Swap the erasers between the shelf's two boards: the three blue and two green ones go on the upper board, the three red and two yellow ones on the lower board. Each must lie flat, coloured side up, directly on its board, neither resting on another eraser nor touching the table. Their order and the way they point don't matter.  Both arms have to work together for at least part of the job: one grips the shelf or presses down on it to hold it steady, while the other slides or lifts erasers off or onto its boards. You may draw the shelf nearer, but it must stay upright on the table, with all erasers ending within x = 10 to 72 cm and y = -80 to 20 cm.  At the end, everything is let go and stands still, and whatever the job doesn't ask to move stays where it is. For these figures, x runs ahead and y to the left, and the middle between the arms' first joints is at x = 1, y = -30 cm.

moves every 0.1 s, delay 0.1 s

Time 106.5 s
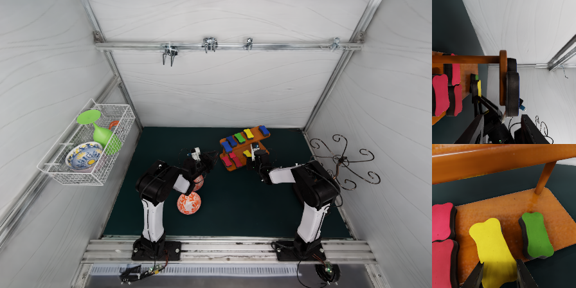C549 R545705403488553584599501513031 L500684393570501571502400500040

R498516506501504501504
R501513506
R503505505502502500490
R501502504
R502500503501501500524
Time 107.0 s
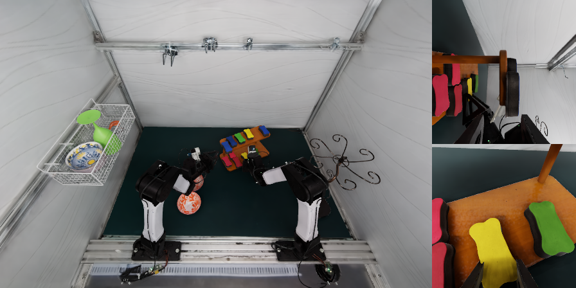C549 R543712404492554584600502508031 L500684393570501571502400500040

R502500502501501500524
R503500502500501500516
R503500501
R503501501
R503501500
